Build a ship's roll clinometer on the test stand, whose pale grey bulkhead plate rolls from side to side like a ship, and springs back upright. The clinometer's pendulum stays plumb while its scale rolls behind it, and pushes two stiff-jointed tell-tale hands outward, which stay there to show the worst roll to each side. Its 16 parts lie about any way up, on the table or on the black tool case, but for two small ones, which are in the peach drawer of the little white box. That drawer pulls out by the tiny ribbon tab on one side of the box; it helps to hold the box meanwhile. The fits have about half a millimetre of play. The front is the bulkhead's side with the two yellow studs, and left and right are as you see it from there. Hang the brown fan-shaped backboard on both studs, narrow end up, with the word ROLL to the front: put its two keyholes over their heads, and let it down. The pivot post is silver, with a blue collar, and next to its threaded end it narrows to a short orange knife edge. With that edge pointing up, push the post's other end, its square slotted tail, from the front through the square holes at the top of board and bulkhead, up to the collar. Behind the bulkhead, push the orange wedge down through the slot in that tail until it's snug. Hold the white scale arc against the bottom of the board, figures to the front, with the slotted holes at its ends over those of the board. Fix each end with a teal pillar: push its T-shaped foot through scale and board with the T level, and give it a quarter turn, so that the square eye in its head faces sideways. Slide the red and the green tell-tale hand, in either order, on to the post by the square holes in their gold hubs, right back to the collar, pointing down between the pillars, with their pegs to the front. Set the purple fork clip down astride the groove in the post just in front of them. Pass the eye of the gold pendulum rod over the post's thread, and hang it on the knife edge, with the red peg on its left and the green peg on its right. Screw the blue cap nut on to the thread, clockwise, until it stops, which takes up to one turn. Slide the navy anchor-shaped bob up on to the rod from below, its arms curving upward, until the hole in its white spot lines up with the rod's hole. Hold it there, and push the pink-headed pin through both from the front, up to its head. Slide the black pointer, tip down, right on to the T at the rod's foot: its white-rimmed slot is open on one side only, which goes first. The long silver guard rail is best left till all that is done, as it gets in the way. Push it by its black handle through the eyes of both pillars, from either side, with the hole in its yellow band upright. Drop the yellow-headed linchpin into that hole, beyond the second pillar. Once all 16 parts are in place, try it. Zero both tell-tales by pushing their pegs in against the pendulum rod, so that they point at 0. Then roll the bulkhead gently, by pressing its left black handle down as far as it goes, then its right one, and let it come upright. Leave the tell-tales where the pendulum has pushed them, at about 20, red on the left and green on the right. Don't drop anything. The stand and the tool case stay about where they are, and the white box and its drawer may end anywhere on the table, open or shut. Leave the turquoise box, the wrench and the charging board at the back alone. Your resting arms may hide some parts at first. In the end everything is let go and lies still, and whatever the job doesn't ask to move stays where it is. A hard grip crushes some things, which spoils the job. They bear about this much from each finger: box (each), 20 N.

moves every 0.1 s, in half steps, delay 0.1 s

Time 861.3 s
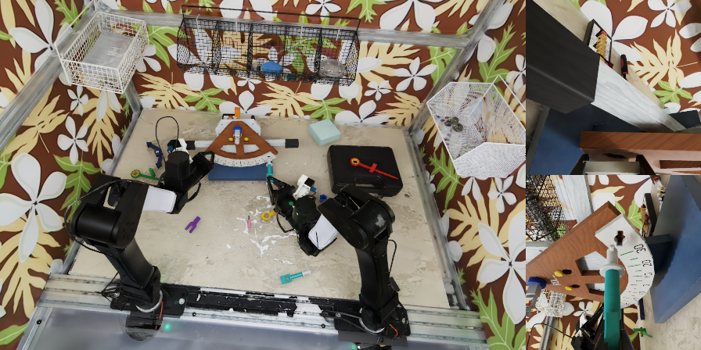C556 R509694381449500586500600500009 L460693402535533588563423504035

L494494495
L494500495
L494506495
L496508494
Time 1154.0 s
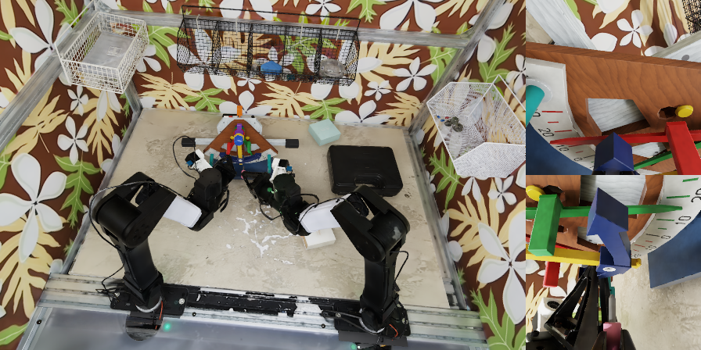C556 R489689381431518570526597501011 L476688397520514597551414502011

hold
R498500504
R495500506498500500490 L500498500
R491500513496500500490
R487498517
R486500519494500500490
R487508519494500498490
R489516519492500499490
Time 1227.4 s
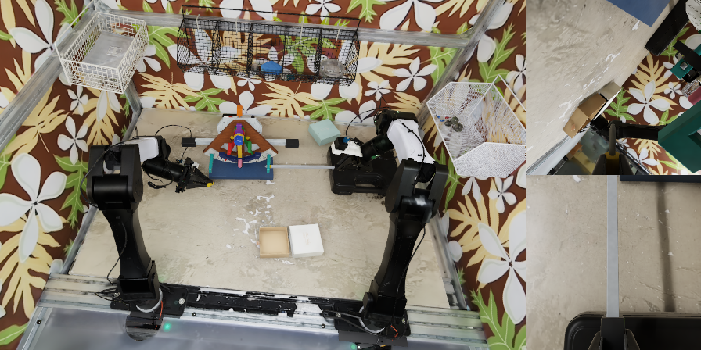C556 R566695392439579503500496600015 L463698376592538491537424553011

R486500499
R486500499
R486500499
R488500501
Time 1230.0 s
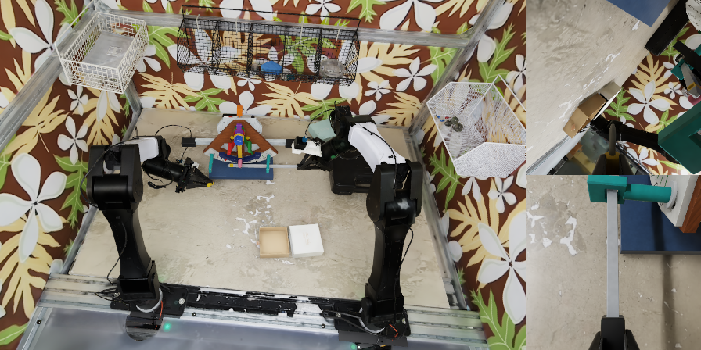C556 R535695392438578503500495600015 L463698376592538491537424553011

R472502500
R476502500
R480502500
R480502502
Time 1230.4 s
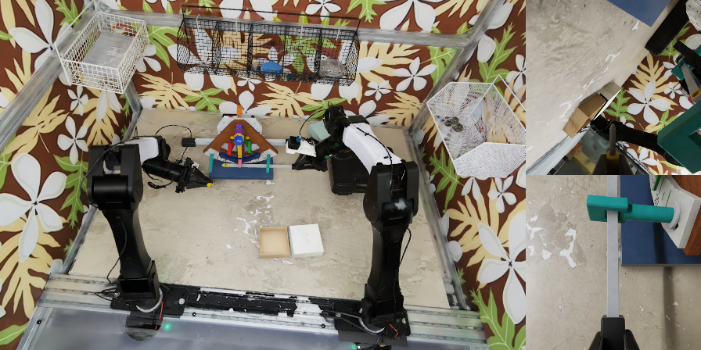C556 R531694392438578503500496600015 L463698376592538491537424553011

R480502502
R482502501
R482502501
R488502501
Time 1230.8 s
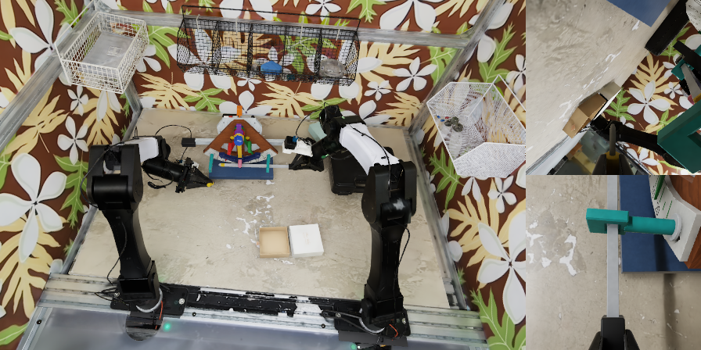C556 R529694392438578503500496600015 L463698376592538491537424553011

R492502503
R494502502
R496502502
R496502502
R496504502
R496502502
R496502502
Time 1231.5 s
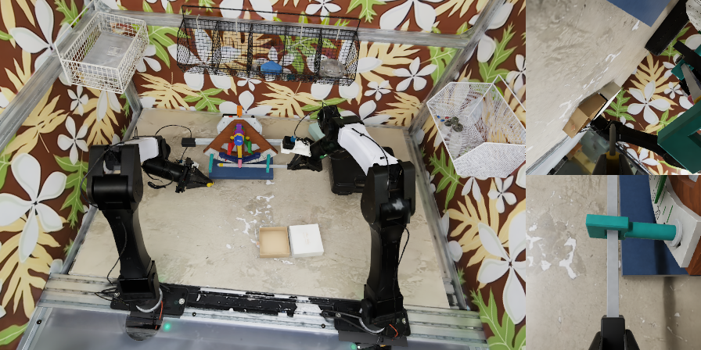C556 R528694392438578504500496600015 L463698376592538491537424553011

hold
R500504500
R502504500
R502504500
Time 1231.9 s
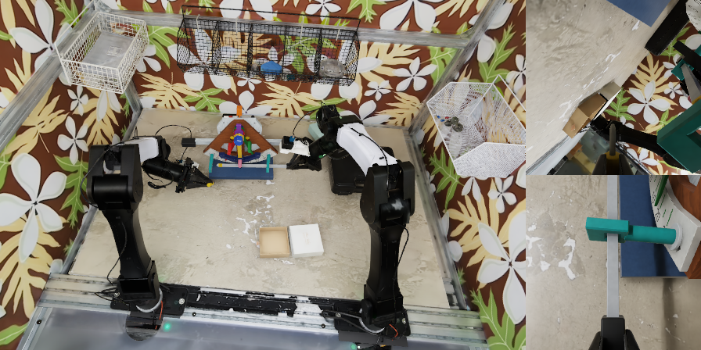C556 R527694392439579504500495600015 L463698376592538491537424553011

R502504500
R498506500
R496508500
R492510501
R488510501
R484510501
R482512499
R486512501
R490512501
R494512500
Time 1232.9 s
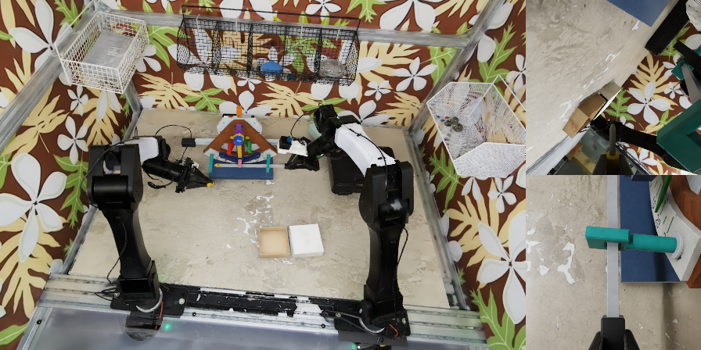C556 R526694392439579504500494600015 L463698376592538491537424553011

R494512500
R494512500
R494512500
R496512500
R498510500
R500510500
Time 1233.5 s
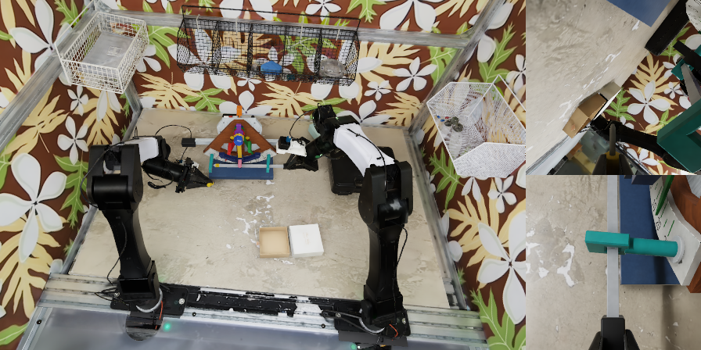C556 R525694392439579504499494600015 L463698376592538491537424553011

R500508500
R502506500
hold
hold
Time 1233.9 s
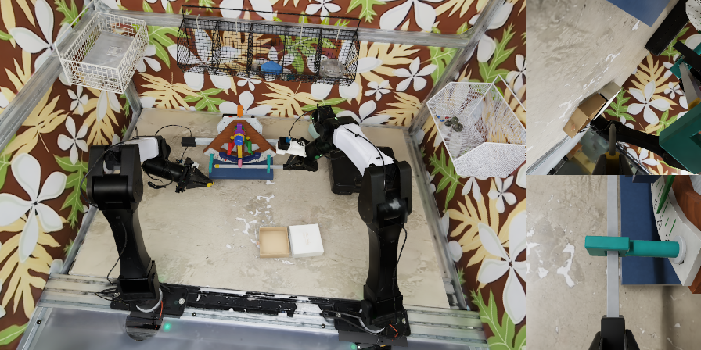C556 R525695392439579504499495600015 L463698376592538491537424553011

hold
R498502500
R494502498
R490502499
R486502499
R486502499
R486500501
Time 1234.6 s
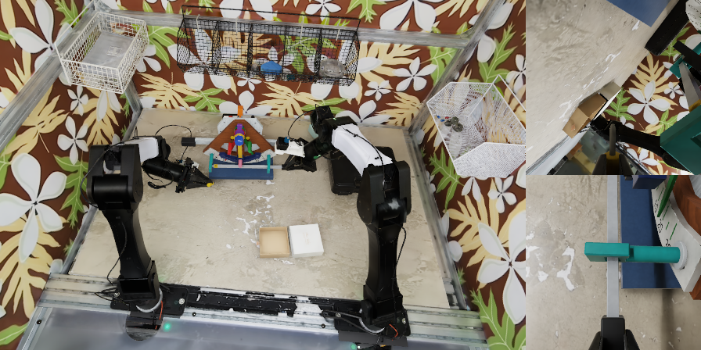C556 R523695392438579504500495600015 L463698376592538491537424553011

R486500501
R484500501
R488498501
R492500501
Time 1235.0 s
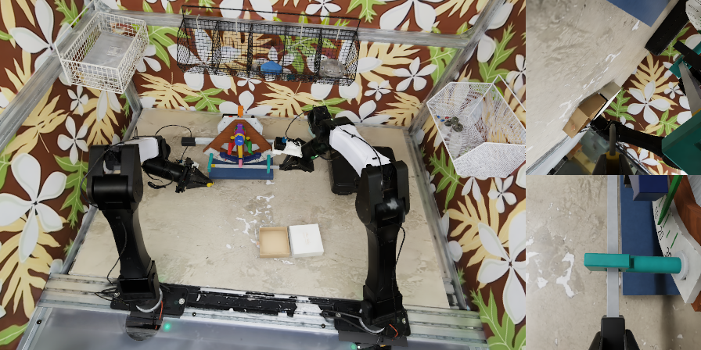C556 R521695392438578503500495600015 L463698376592538491537424553011

R496500500
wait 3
R494498500
R492498501
R492498501
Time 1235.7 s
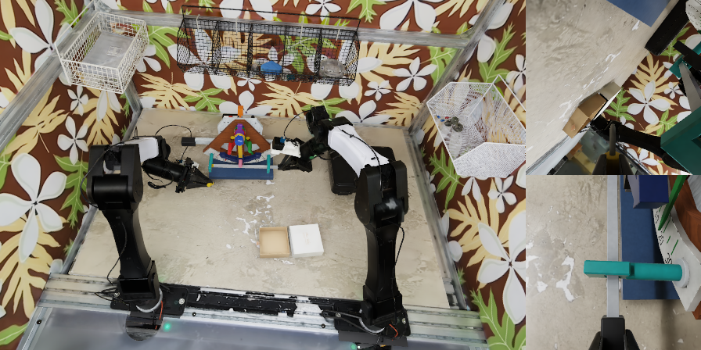C556 R519695392438578503500495600015 L463698376592538491537424553011

R494498500
R494498500
R492498501
R496498500
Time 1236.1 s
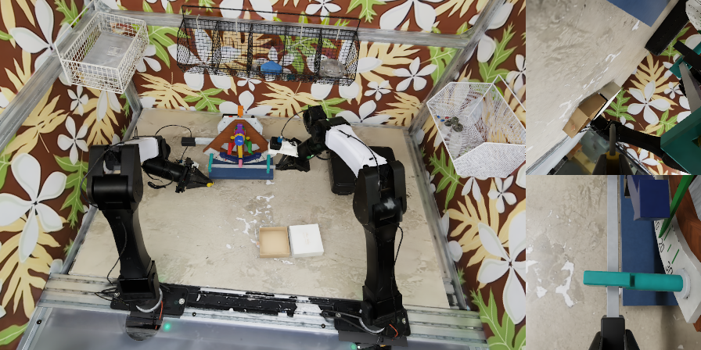C556 R518695392438578503500495600015 L463698376592538491537424553011

hold
hold
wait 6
R498500502
R492500501
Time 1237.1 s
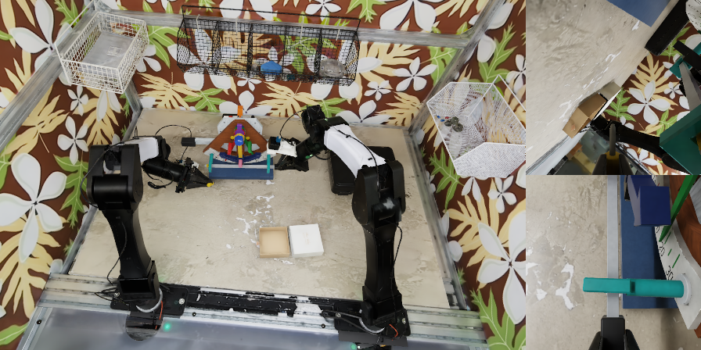C556 R518695392438579503500495600015 L463698376592538491537424553011

R488500501
R484502501
R482502501
R482504501
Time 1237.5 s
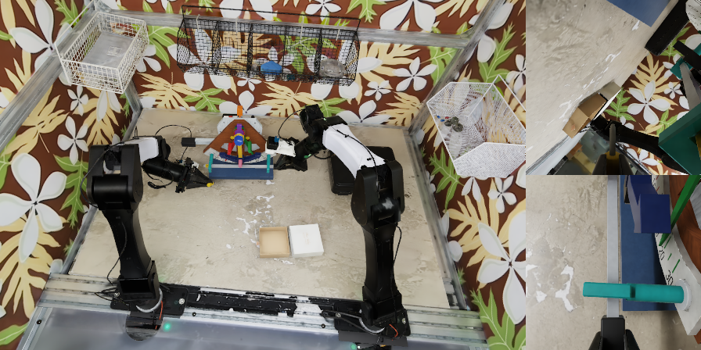C556 R516695392439579504500495600015 L463698376592538491537424553011

R486504501
R492504501
R494504500
R496504500
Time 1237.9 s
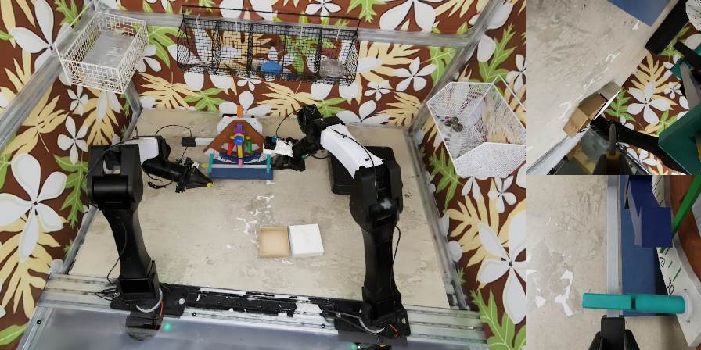C556 R515695392439579504500495600015 L463698376592538491537424553011

R496504500
R496504500
R496504500
R496504500
R498504500
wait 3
R500502500500500500514 L498496500494496500490
R500502500500500500512 L498490500490492501490
R502502500500500500510 L492474501476484502490
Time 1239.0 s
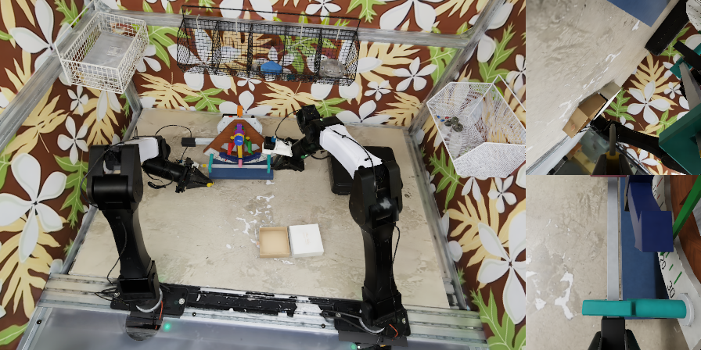C556 R514695392439579503499496600026 L463698376592538491537425555011

R504498500 L486458501466478503490
R512490503 L484446501462472503490
R518484505 L484442499458470503490
R528464504502502500500 L486440499454470504490
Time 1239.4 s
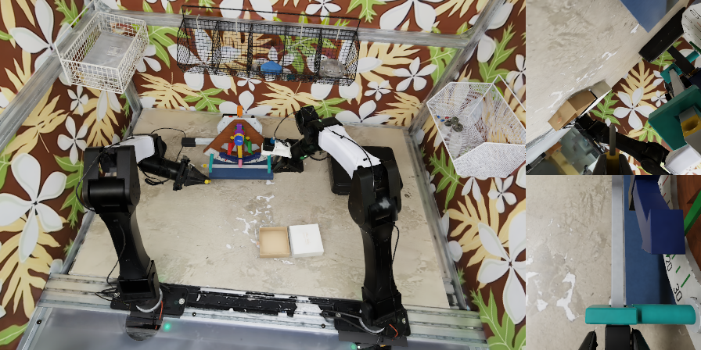C556 R514696391439579502499497600026 L461691377592539497530436571011

R538446503 L486444497450468502490
R524434498512508501500 L484446499446468502490
R505428492518512503500 L482444501446468502490
R466430479528520504500 L485452513450468502490
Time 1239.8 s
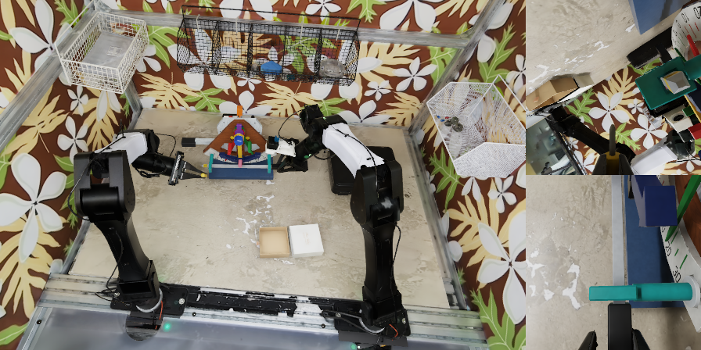C556 R518694391440580503503498600026 L459685377592540500520453586011

R440430475537528505500 L488460523452468504490
R438440475529526506500 L492472521462476503490
R419442464525526510500 L495482533464476503490
R398442450523524516500 L497490542466476503490
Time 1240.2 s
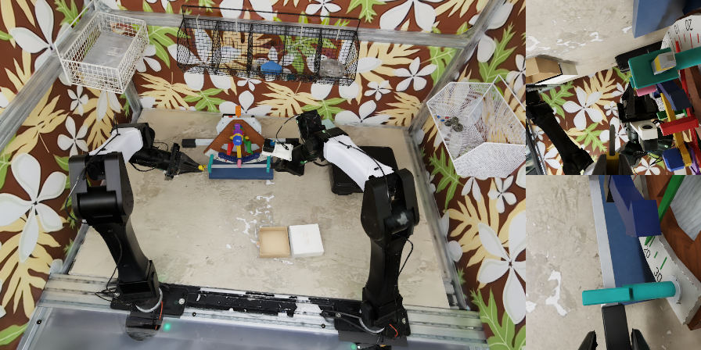C556 R515692391447580527519480596026 L458681380591540504508472596011

R399442444522518518500 L497496540470478504490
R380446431522512524500 L498504546470478504490
R378462428520512526500 L496514550466476505490
R375462438523510530500 L496516550468478503490
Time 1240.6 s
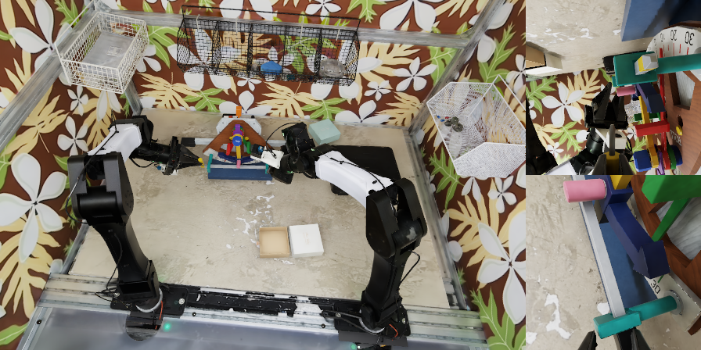C556 R503691383450576541530470591027 L457679385590542508497486599011

R398474460526520526500 L497522542474482504490
R427466496536536525500 L499524532482486503490
R445456520540542527500 L500524526486490503490
R445452520542542527500 L502524520492494503490
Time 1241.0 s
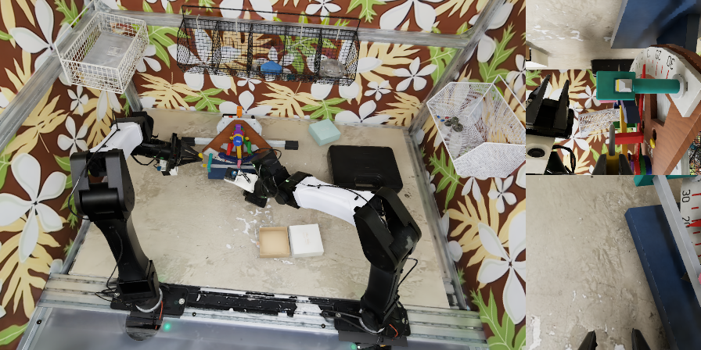C556 R488697371449572547535467588027 L456681390590543511489496599011

R443452519540538527500 L501526514494496502490
R451460520536536525500 L503524510
R464468523530534522500 L502524506
R478468524526530520500 L502524502494500502490
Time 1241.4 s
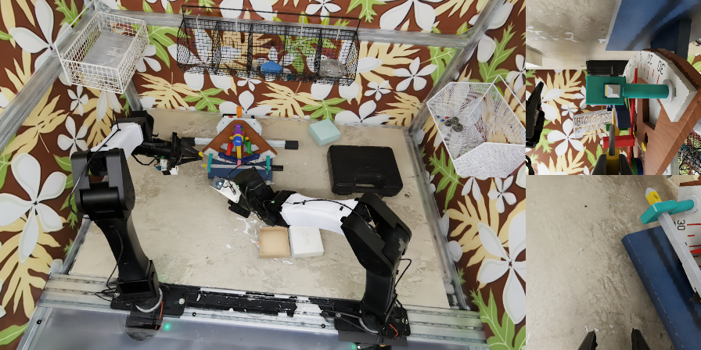C556 R478697368450562560546460579027 L456682391590543512488497599011

R482462524524526518500 L502522502494500502490
R486462521522522518500 L502522502494500502490
R486464519521520516500 L502520502494500502490
R485466517519518516500 L502520502
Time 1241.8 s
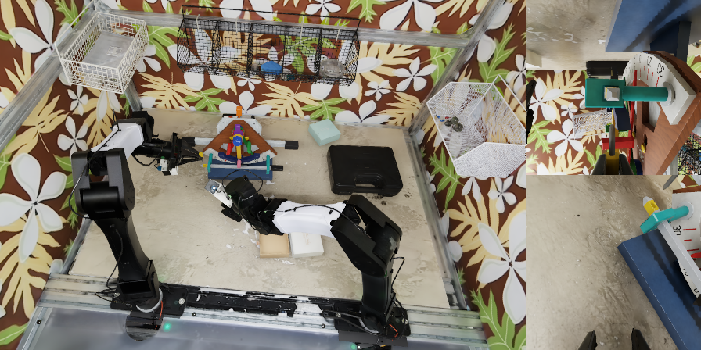C556 R476697368453557567552457574027 L456683391589543512488497599011

R485470513517518515500 L502516502
R485470513517516515500 L502510500
R489468513517516515500 L502504500
R493464517515514515500
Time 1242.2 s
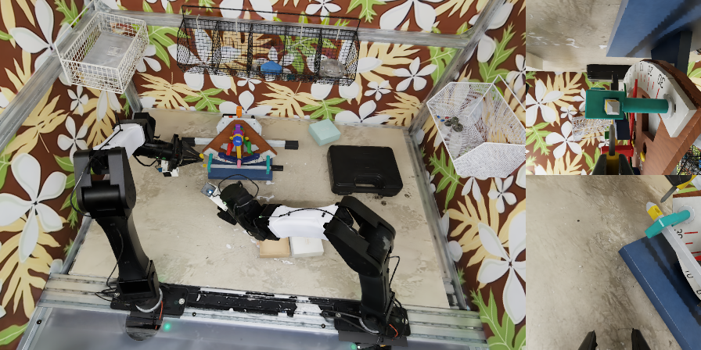C556 R473699366454554570555455571027 L456685391589544511488499599011

R498462520513512513500
R500464520513510513500
R500466520511510511500
R500466520511510511500
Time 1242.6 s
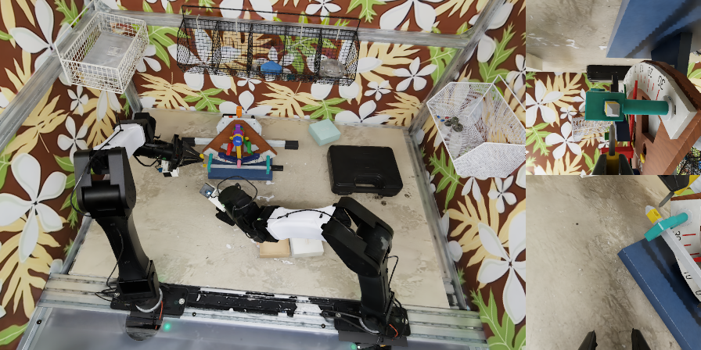C556 R473698367455552572557454569027 L456685391589544511488499599011

R499470516509508511500
R499474512507506509500
R499482508504504506500
R498488504
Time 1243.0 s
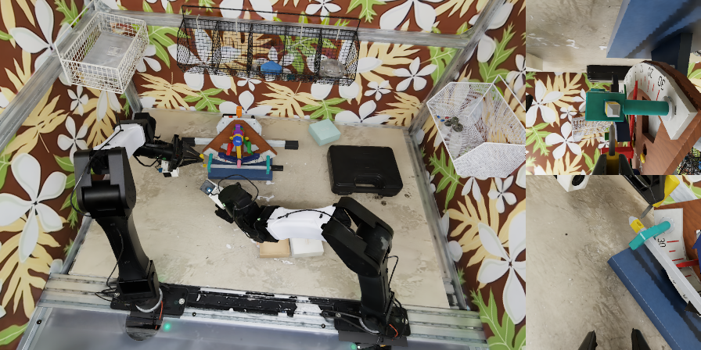C556 R473695369455548576561454565027 L456685391589544511488499599011

R498492502
R498494500
R498494500
R498494500
R498494500
R498494500
R498494500
R498494500
R498496500
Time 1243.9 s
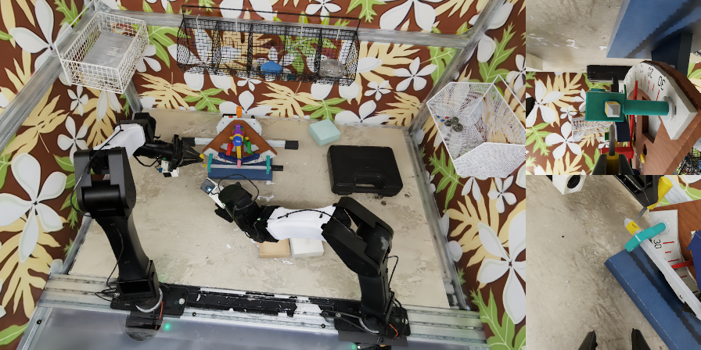C556 R473695369456547576561454564027 L456685391589544511488499599011

hold
hold
hold
hold
hold
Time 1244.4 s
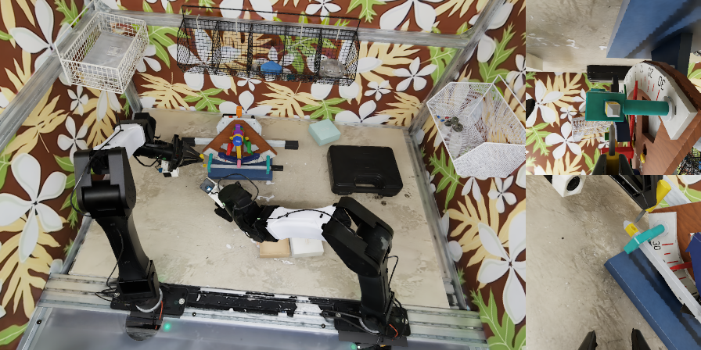C556 R473694369456547576561454564027 L456685391589544511488499599011

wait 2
L502500500
L504500500
L504502500
L504502502
L502502504
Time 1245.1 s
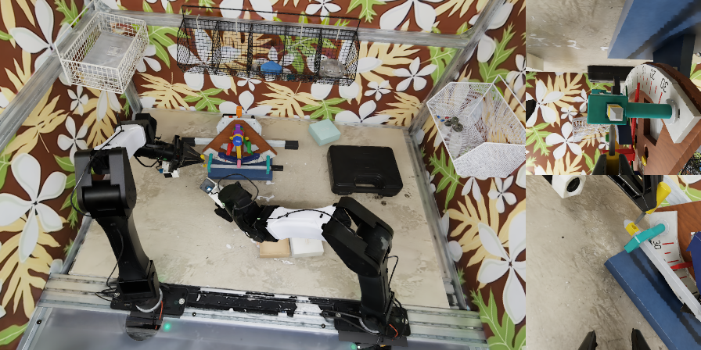C556 R473694369456548576561454564027 L457686391589544511488500599011

L500502504
hold
hold
hold
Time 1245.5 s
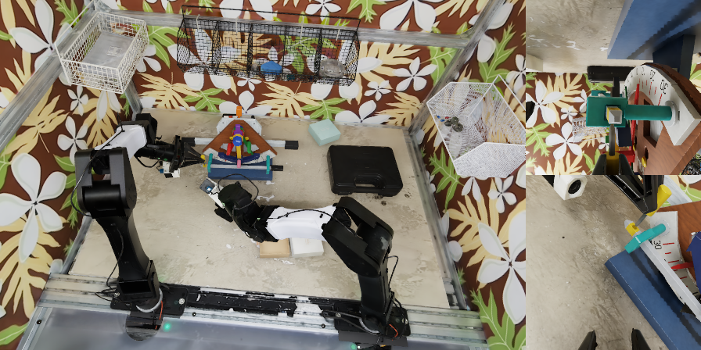C556 R473694369456548576561454565027 L457686391589544511488499599011

hold
L500502502
hold
L500506502
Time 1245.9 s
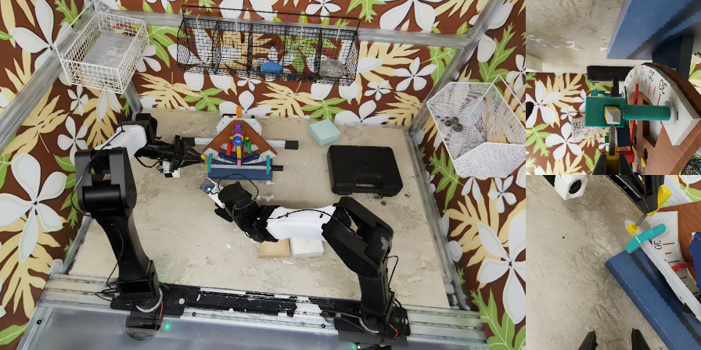C556 R473694369456548576561454565027 L457686391589544511488499599011

L500506500
L500508500
L500510500
L500510502
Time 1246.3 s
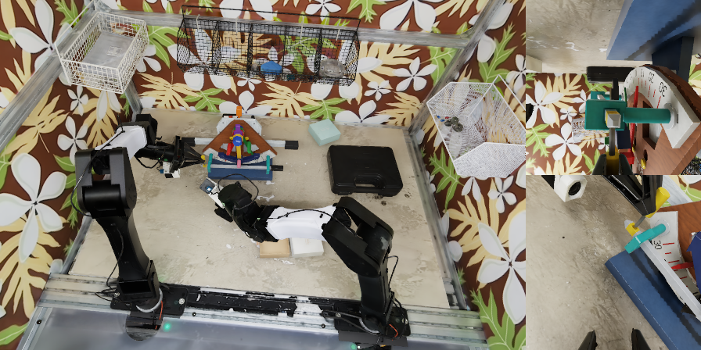C556 R473694369456548576561454565027 L457687391589544511488499599011

L500512502
L500510502
L500508500
L500508500
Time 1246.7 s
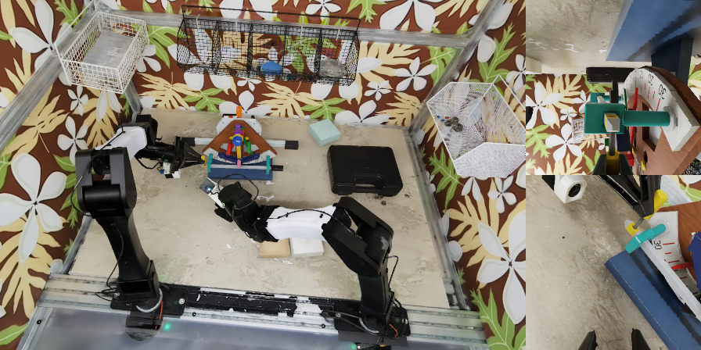C556 R473694369456548576561454565027 L457687391589544512488499599011

L500508500
L500506500
L500504500
hold
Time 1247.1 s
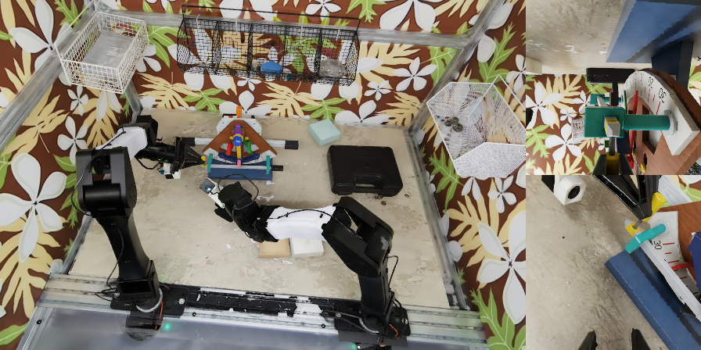C556 R473694369456548576561454565027 L457688391589544511488499599011

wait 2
L500504500
L500508500
L500512500
L500514500
L500514502
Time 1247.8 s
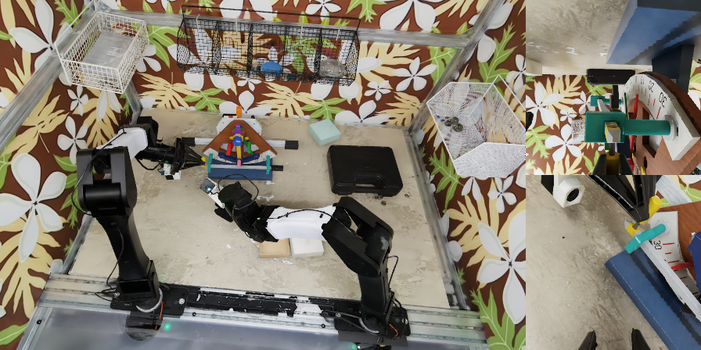C556 R473694369456548576561454565027 L457689391589544511488500599011

L500512500
L500508500
L500504500
hold
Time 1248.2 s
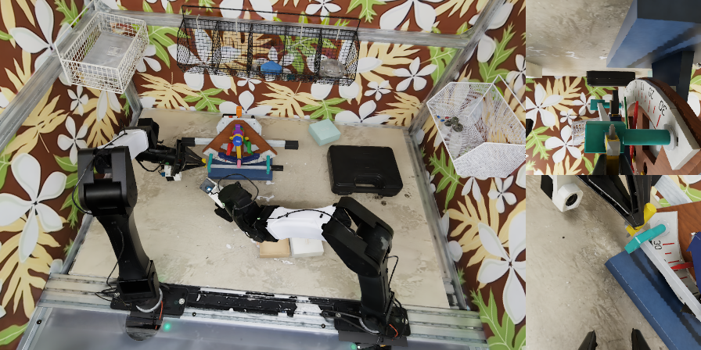C556 R473694369456548576561454565027 L457691391589544511488499599011

hold
R502494504502504504500 L500502500500500500514
R506490505503508508500 L500502500500500500511
R513482515505518518516 L500500500500500500508
R520474522506528526516
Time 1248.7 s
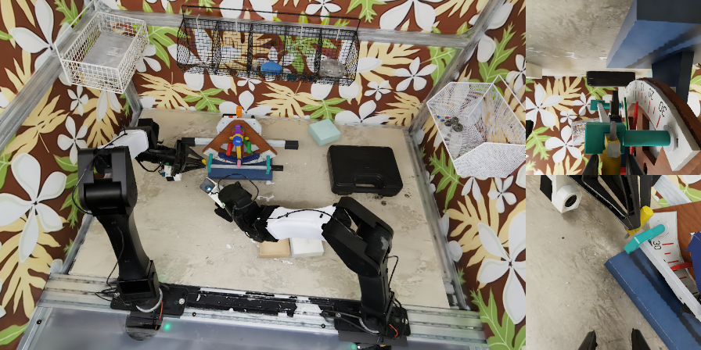C556 R473694369456546577563455563033 L457691391589544511488499599021

R526466528509538533522 L492498501
R533466531509542537514 L486494501
R537466533509546539521 L470486498
R537470531509546539514 L456474498502500502500
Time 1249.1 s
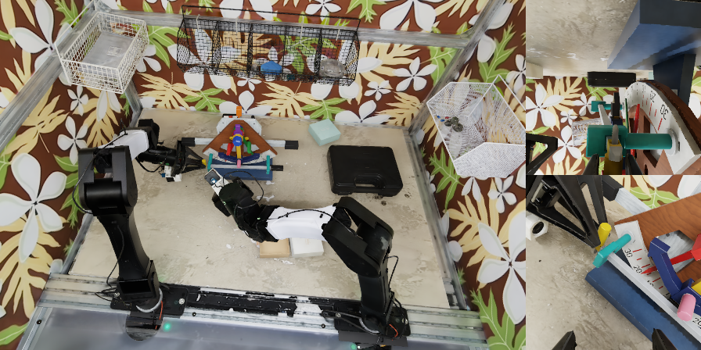C556 R475687374463536586579464549061 L457692391589544510489501599021

R539472531509548539520 L446468498511504507500
R537474533509548539514 L447468494515508511500
R537474535509550539518 L469482486524518518494
R537478537509550539511 L485494483528526524494
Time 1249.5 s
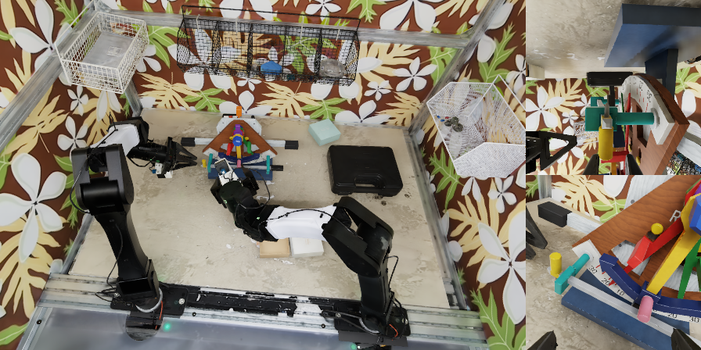C556 R480680378476526594593479529086 L449688391588547511490494599018

R537492535509548535506 L493500485532530529492
R537506533507546532500 L491500491539530533495
R530518524504538522500 L494498495541530533495
R524520518501530516500 L492494495543532535500
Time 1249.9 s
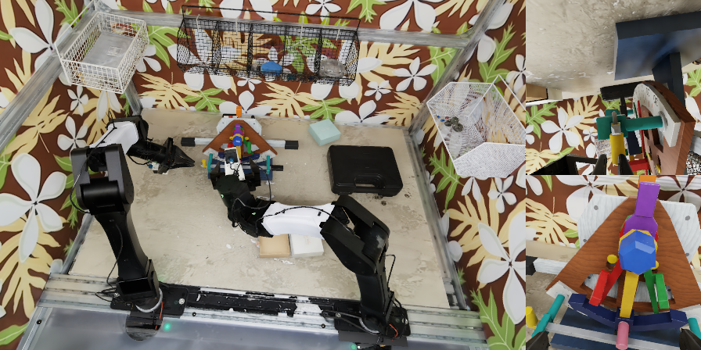C556 R483673382491517598599496510091 L449691389582556507505481598009

R517526513501520508500 L490486499547532534500
R513534509498514502500 L488480503549532536500
R508542505496510498500 L486476505551534536493
R506542505496506496500 L485476507551534536493
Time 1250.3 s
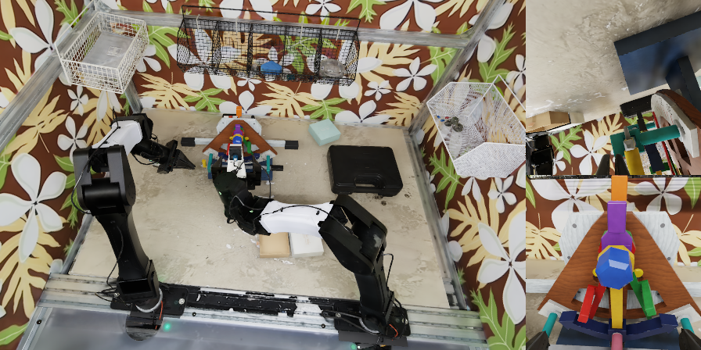C556 R485671383496515599600502503091 L448693388574567505523467592000

R504542506496506494500 L483476511551534536500
R504542506495504492500 L483474513549534534500
R504538506496504494500 L481472514549534534500
R504522504 L481470516549536536500
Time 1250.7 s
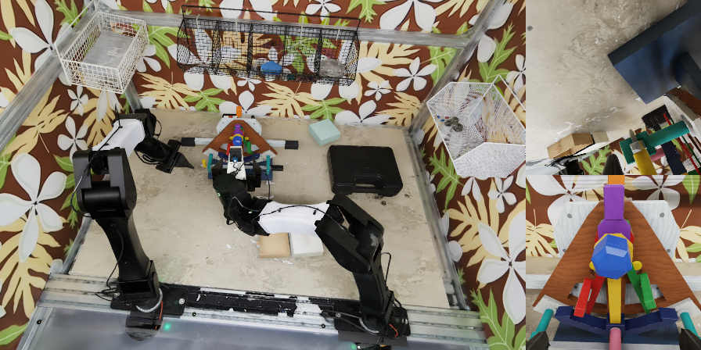C556 R485676383498517599600501502091 L447694388565576506542457580000

R504508502 L479468518549536538500
R504502502 L480464520549538538500
L476462522549538538500
L474460524549538538500
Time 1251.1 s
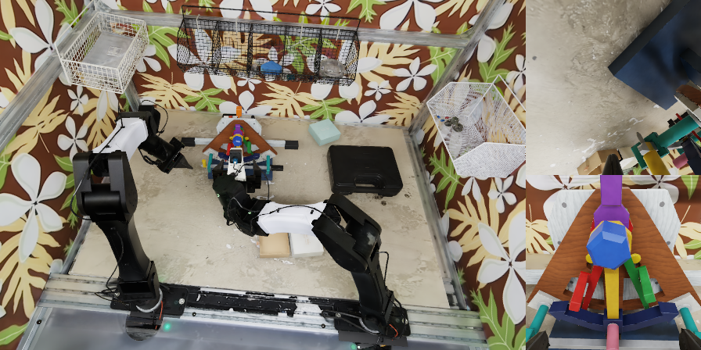C556 R486676384499517599600501501091 L446694389554584508562454564000

L474456526551538538500
L474452528551538540500
L474450530549538540500
L474450528547538540500
